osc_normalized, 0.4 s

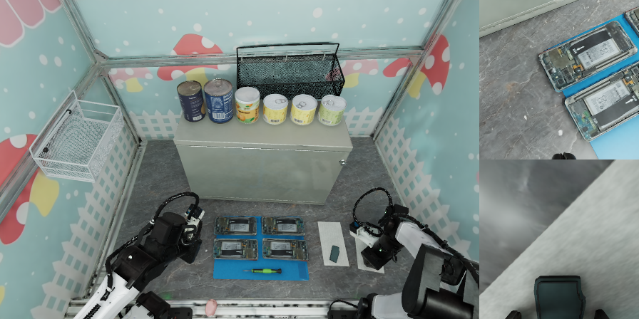R 187 -386 15, -2 0 -100, 55 -83 -1, 45. L 203 192 165, 57 -31 -76, -49 -87 0, 0. Camera -91 35 908, 62 3 -78, 2 -100 -3

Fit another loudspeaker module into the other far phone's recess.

[-0.006, -0.004, -0.002, 0.000, 0.000, 0.000, 0.01, 0.000, 0.000, 0.000, 0.000, 0.000, 0.000, 1.00]
